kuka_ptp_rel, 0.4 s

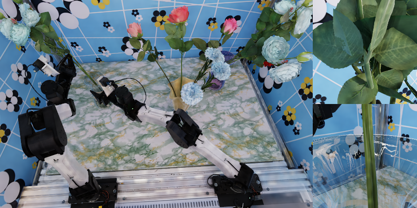R joints 53 161 133 31 -1 0, 454 300 153, 59 80 5, 80 -60 0, 72. L joints 18 109 57 73 25 -50, 512 394 299, 93 -14 34, -33 -72 61, 18. Camera -88 29 827, 53 -1 -85, -5 -100 -2

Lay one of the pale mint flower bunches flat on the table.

R: GRIP(59.3)
L: PTP_REL {A1 -0.06, A2 0.02, A3 0.16, A4 -0.07, A5 -0.08, A6 0.09}
L: GRIP(18.4)
